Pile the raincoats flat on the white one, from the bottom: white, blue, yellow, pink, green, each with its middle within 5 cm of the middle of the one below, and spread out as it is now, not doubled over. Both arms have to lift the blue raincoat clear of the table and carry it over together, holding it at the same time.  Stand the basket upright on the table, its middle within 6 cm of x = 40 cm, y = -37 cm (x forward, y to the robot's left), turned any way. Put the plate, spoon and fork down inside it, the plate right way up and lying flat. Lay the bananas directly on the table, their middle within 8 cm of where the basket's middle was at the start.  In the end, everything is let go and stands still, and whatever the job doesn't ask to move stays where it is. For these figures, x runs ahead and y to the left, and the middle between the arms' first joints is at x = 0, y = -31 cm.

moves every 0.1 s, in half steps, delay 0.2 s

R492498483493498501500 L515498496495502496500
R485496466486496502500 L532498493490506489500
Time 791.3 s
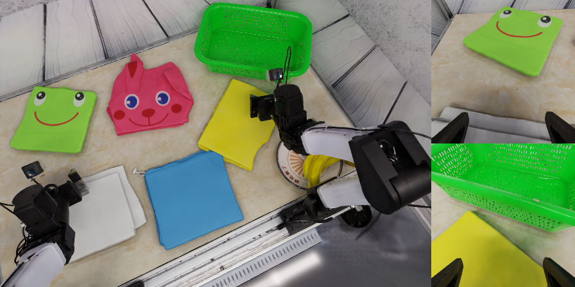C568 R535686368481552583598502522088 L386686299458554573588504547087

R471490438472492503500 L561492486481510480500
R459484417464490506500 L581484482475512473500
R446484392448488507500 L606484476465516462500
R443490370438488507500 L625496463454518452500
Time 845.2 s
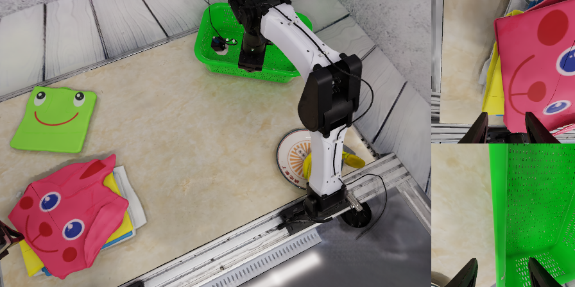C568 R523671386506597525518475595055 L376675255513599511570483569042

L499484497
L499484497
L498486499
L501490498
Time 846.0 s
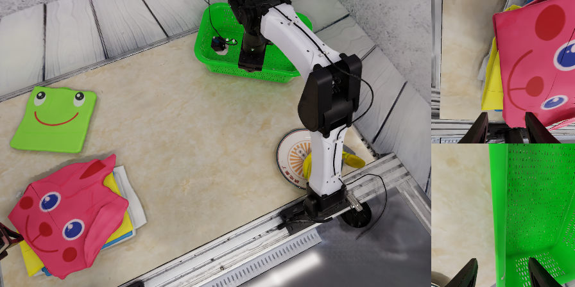C568 R523671386506597525518475595055 L377673255514598511570483569042

hold
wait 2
L495494520501496503500
L491486538501490503500
L487486571502482501500
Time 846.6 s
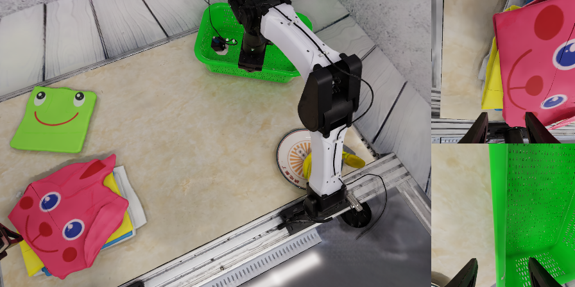C568 R523671386506597525518475595055 L377672255513598511570483569042

L486494597501474498500
L484508625500460491500
L480516640502448490500
L474516653503440493500
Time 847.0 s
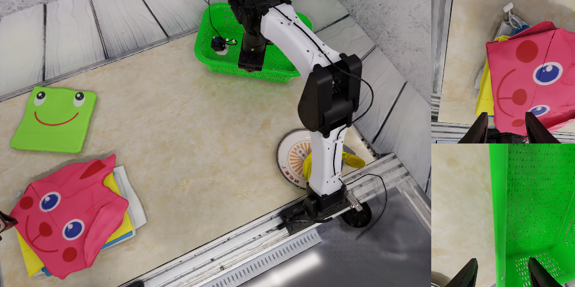C568 R523671386506597525518475595055 L374668266509599514566484573042

L472516657505438494500
L471518658505434494500
L473522659506432492500
L474540653507438490500
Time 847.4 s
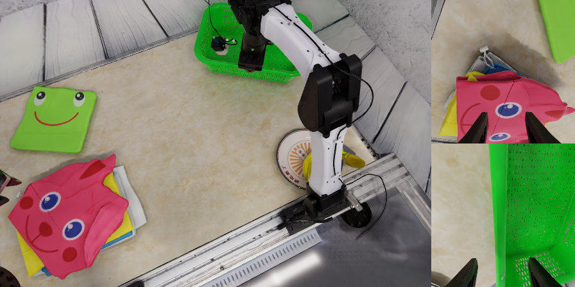C568 R523671386506597525518475595055 L371668290506598518547481586042

L476558648505444489500
L479578627504454491500
L482590611503464493500
L488594578501474494500
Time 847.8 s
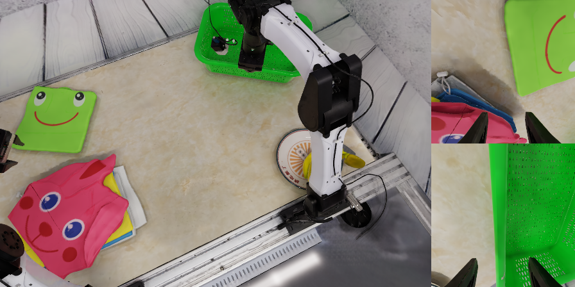C568 R523671386506597525518475595055 L366671314503597524522476595042

L488594559499482497500
L492588536498490499500
L495584524497494501500
L500570515
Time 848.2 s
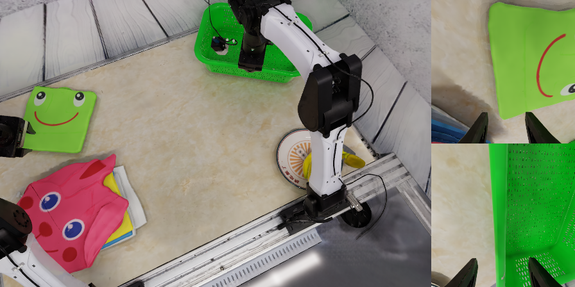C568 R523671386506597525518475595055 L365682325503597525510475596042

L502560510
L503550508
L505546504495500497500
L505548503493500497500
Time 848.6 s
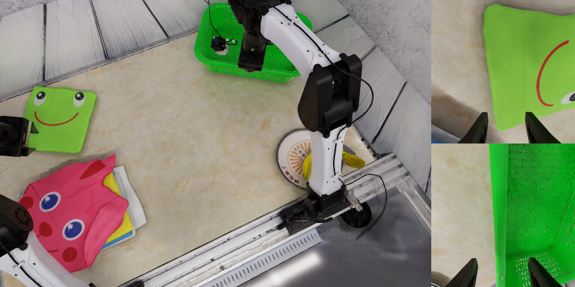C568 R523671386506597525518475595055 L364685327502596527508473596042

L507542499493500497500
L505528498
L501508498
L496496500
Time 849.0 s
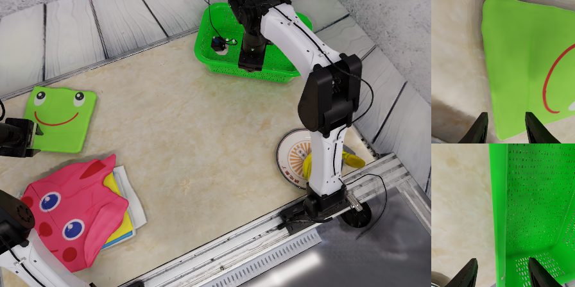C568 R523671386506597525518475595055 L365691328503597524508476597042

L496494500
L497496501
L497496501
L497496501
L497496501
L497496501
L499496502
L499496502
L499496502
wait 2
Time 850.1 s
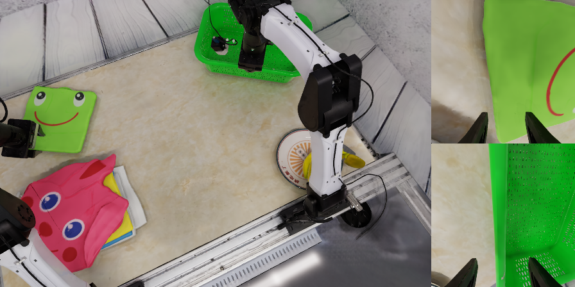C568 R523671386506597525518475595055 L365692328503597524508476597042

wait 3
L498512495500498500500
L498524490500496500500
L499538488
L501544489
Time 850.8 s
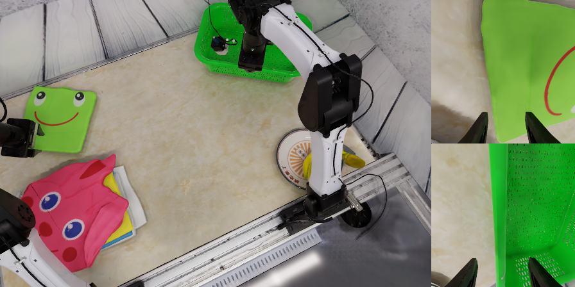C568 R523671386506597525518475595055 L365692328503597524508476597042

L495534497
L493530501
L493520501
L495514497
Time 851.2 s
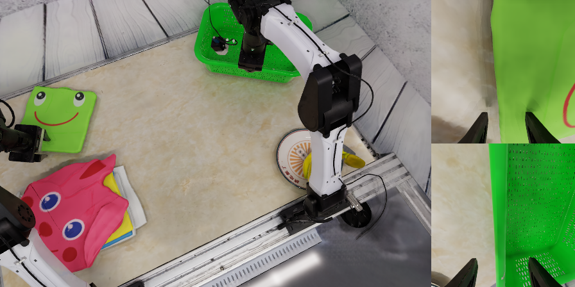C568 R523671386506597525518475595055 L366698327504597523507477597042

L497512492498496499460
L501514489498496499460
L502514486495498497481
L503514488496498498492
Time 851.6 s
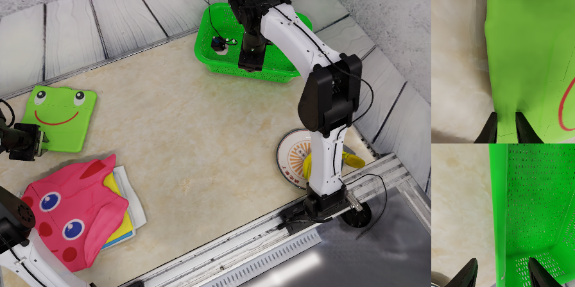C568 R523671386506597525518475595055 L364699328502597526507474596014

L503514488496498498492
L503514488496498498492
L505500485494496499492
L507486481492496498492
L510460478489492499492
L512434475487490499492
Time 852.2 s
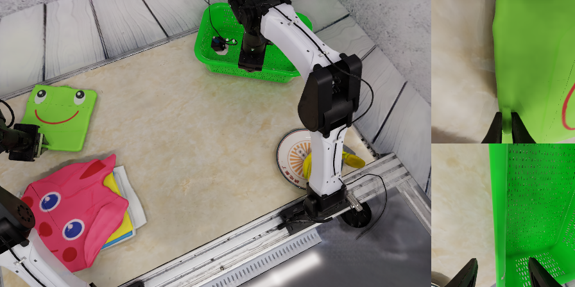C568 R523671386506597525518475595055 L364699328502597526507474596009

L513412473487490500492
L513400473487488500492
L515408472488490501492
L515420472488492501492
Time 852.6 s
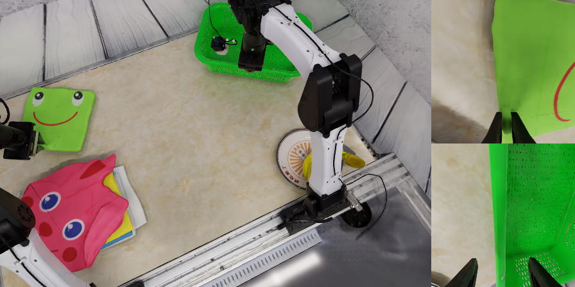C568 R523671386506597525518475595055 L364692326502598521503479598009

L515448472489494499492
L512462479494496499492
L509474484
L509478491
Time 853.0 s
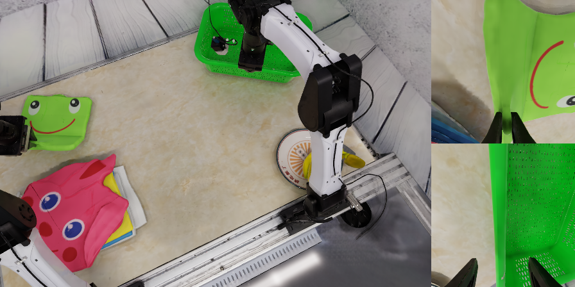C568 R523671386506597525518475595055 L365684324500599517499483599009

L507476494
L507476494
L504476495
L504476500
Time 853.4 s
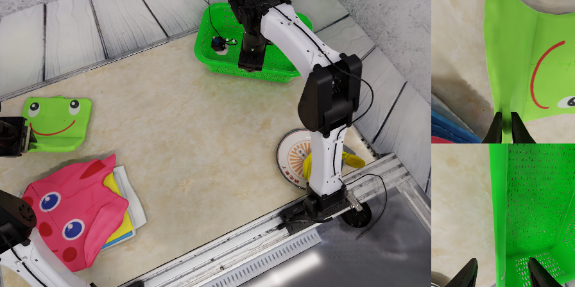C568 R523671386506597525518475595055 L366684323501599515498485599009

L502478501
L501480503
L499488502
L499496502
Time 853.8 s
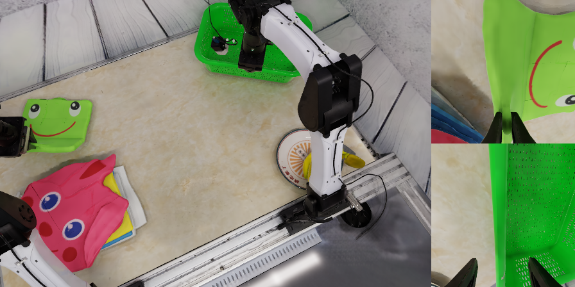C568 R523671386506597525518475595055 L366682322501599515498485599009

hold
hold
hold
hold
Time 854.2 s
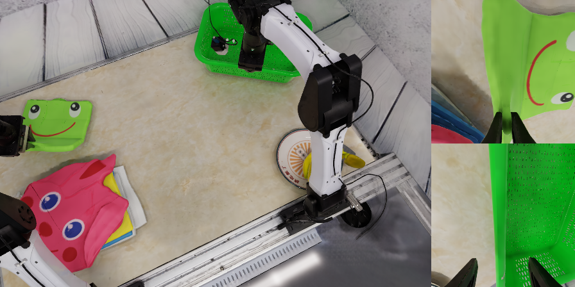C568 R523671386506597525518475595055 L367680322500599516498484599009

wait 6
L509488486496494500492
L518474471492486498492
L533454447487476499492
L549440423483468499492
L559442406478464496492
L562448399476462495492
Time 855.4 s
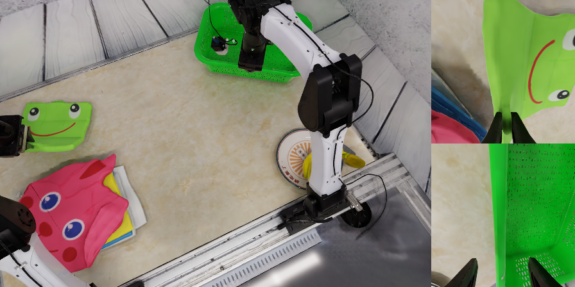C568 R523671386506597525518475595055 L369676320499599514493486599009

L562462394475464493492
L563472392475466493492
L563474392481470493492
L564472395485472495492
